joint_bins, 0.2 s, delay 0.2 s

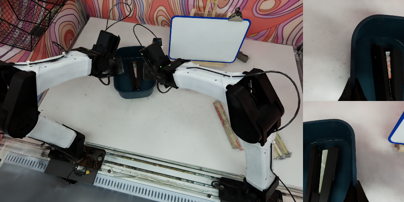R joints 54 121 90 -17 19 30, 375 105 98, 64 31 -70, 32 -94 -13, 5. L joints -14 80 47 -24 -12 -31, 343 259 94, 56 8 -82, 34 -93 14, 5. Camera -126 -4 716, 49 12 -86, 22 -98 0

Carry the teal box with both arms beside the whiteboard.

124 145 156 119 125 126 0 136 144 143 130 134 137 0
